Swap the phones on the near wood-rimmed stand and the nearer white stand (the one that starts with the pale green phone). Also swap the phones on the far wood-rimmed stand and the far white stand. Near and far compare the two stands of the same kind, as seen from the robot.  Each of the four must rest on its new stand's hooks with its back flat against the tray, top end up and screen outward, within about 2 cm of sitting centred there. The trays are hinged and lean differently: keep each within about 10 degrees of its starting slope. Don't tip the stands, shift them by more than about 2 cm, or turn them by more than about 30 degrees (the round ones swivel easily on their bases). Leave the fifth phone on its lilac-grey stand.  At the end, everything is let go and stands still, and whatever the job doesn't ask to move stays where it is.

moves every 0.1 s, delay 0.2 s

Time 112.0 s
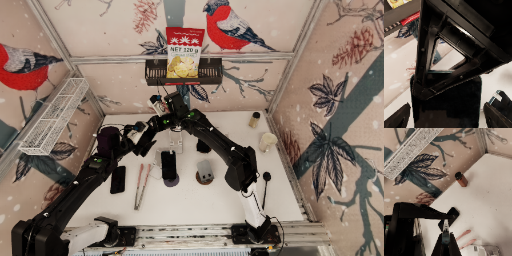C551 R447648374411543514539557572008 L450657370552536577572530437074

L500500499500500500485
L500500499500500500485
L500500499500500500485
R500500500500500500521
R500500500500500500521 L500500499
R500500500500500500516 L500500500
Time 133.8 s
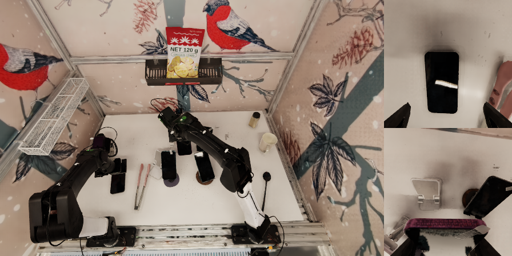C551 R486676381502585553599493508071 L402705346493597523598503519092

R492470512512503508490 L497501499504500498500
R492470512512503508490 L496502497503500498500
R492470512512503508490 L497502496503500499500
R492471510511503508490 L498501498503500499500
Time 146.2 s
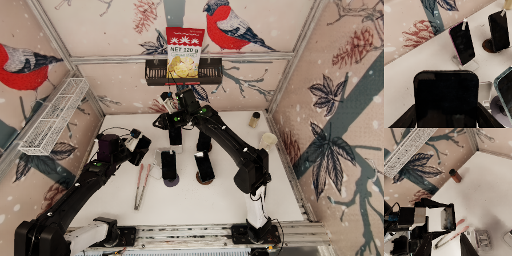C551 R459644373413547516543556570035 L441673366540553575581517444072

R500490497501497503500 L516447507519508498490
R500491498501497503500 L514450506518507497490
R500491498501498503500 L514451506518506497490
R500491498501498503500 L514453506517506497490
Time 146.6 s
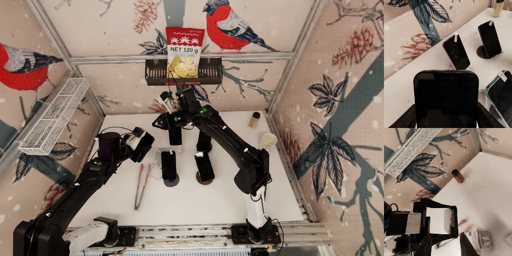C551 R459643372412545515541557571035 L445668367546547575576522439072

R500492498502498502500 L513454506516505497490
R500492499502499502500 L512454507516505497490
R500493500 L512454507516505497490
R500494500 L511456506515504497490
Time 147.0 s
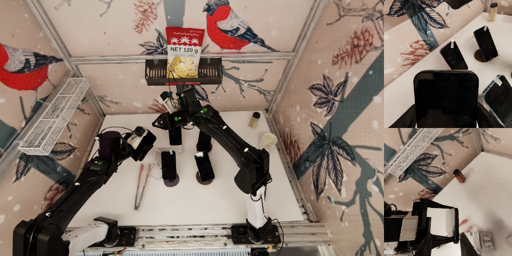C551 R459642372411544514540557572035 L447666367549545575574524437072

R500496500 L509458505514503497490
L507459505514503496490
L505460505513502496490
L505460505513502496490
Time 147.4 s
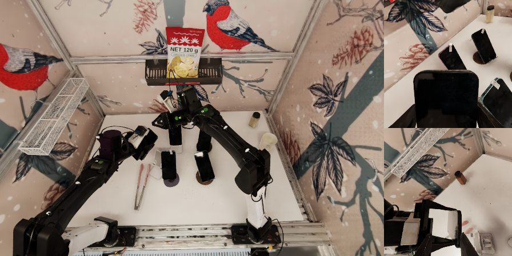C551 R459641372411543514539557573035 L448665368550544574573525436072

L505461505513501497490
L504464504512501497490
L503474502509501498490
L501485499506500499490
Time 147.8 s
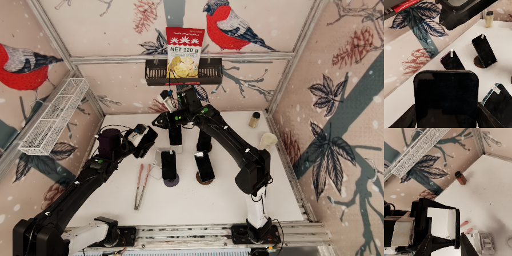C551 R459641372411543514539557573035 L450658369552537577572529437072

L500493498
L500498499
L499502500
L499504500
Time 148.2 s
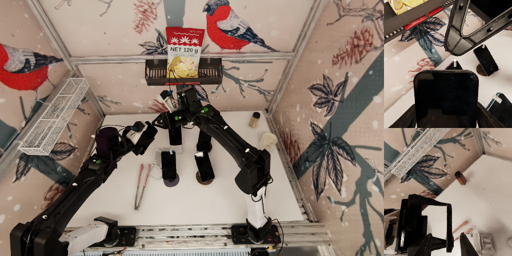C551 R459641372411543514539557573035 L450654369553533578572531438072

L499504500
L499504500
L499504500
L499504500
L499504500
L499504500
L499504500
R492505504 L499504500
R484508507500501499500 L499504500
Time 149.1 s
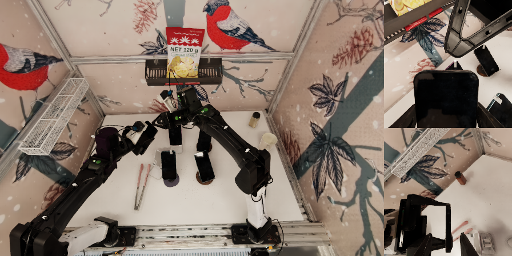C551 R459641372411543514539557573035 L450654369552533579573531439071

R484509508 L499504499
R480516507 L499504499
R478525505497500498500 L500504499
R478525506497500498500 L500503499
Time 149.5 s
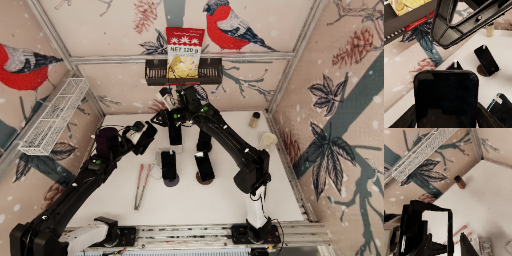C551 R457639374411541517539555574035 L450654369552533579573531439071

R479522506497500498500 L499503499
R482518506 L500503500
R483517504 L500502500
R484518503497499499500
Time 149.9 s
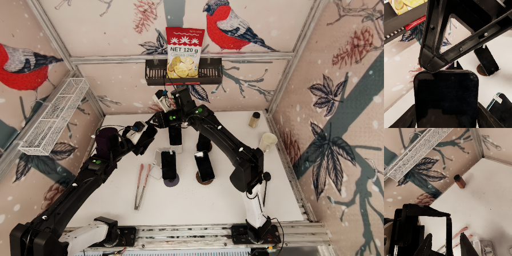C551 R453641375411542517540555574035 L450655369552534578573531439071

R483520502497499499500
R484520503497499498500
R487519502497499498500
R489517502497499498500
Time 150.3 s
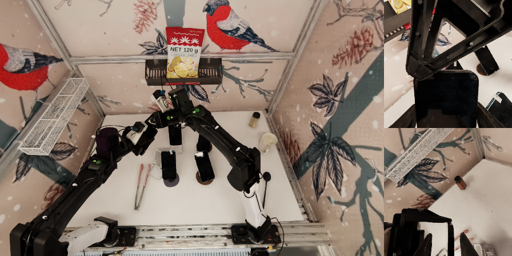C551 R451642375411542516539555574035 L450655369552534578573531439071

R492517501497499498500
R492517501497499498500
R492518501497499498500
R492518501497499498500
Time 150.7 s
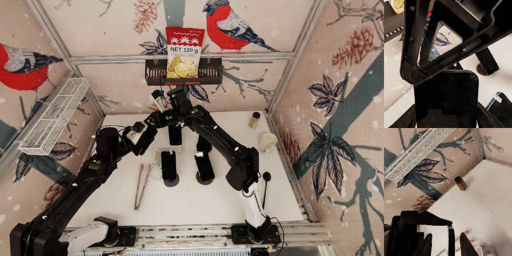C551 R450642375411542516539555574035 L450655369552534578573531439071

R493516501497500498500
R495510500
R498503500
hold
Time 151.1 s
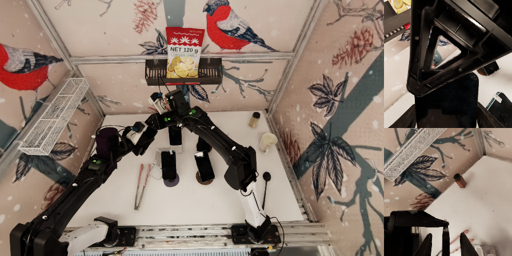C551 R448647375411544515540556573035 L450655369552534578573531439071

R500498501
R500498501
R500498500
R500498500
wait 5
R500499500500499500464
R500499500500499500464
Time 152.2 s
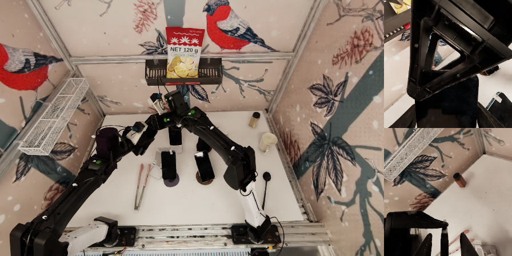C551 R448647375411544515540556572035 L450655369552534578573531439071

R500500500500499500486
R501502500499500500493
R500502500499500500493
R501502500499500500493
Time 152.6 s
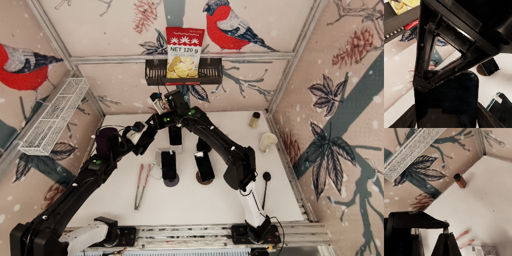C551 R448646375411544515540556573008 L450655369552533579573531439072

L500501500499500500522
L500501500499500500522
L500501500499500500517
hold
hold
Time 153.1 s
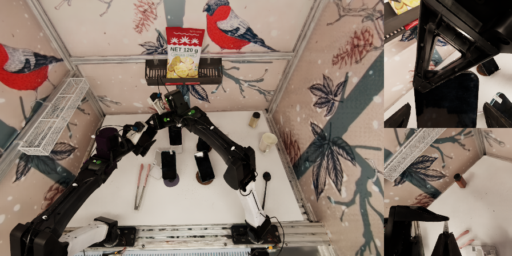C551 R448646375411544515540556573008 L450655369552533579573531439092

hold
L496500493498501500500
L493499486
R501506505502499500493 L490496480
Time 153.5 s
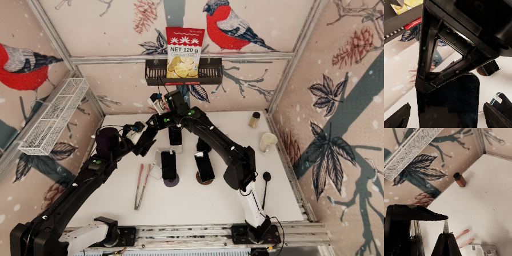C551 R448647375412544515540556572008 L450655369552534578573531438092

R501514509503498500493 L488491476
R503526513503498498493 L488496476498502499500
R504534518503498497493 L491503478496502499500
R504530517503498497493 L494509483495502499500
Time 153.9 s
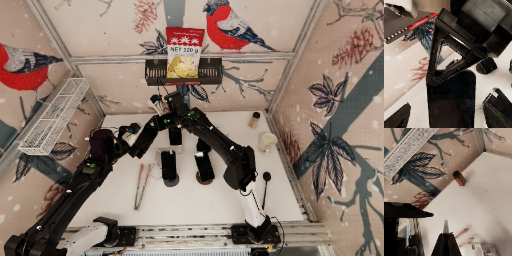C551 R448651376412546514540556572008 L446651364552532579573531439092

R503532512503497495493 L495511483495502499500
R502531507502495494493 L495511483495501499500
R501523503502495495493 L496510485496501499500
R501524500501495493493 L497508486496501499500
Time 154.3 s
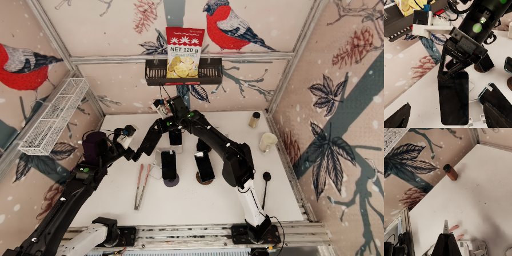C551 R450663380415551513543554572008 L444651360552534578573529439092

R502521498501495493493 L496509488496501499500
R502515498501495494493 L496510489496501499500
R501511497501496495493 L497509489497501499500
R501508496501496495493 L498508490497501499500
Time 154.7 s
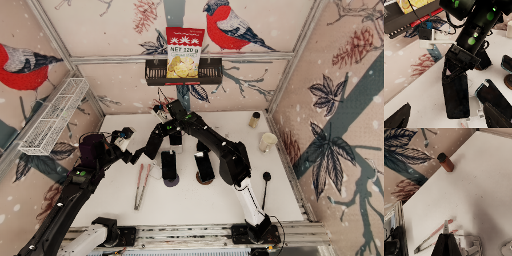C551 R450673380419557508544552573008 L442651358552535578574528439092

R501506495501496496493 L498508491
R501505496501497496493 L498507492
R501505497501497497493 L499507492
R500505497501497497493 L500507493
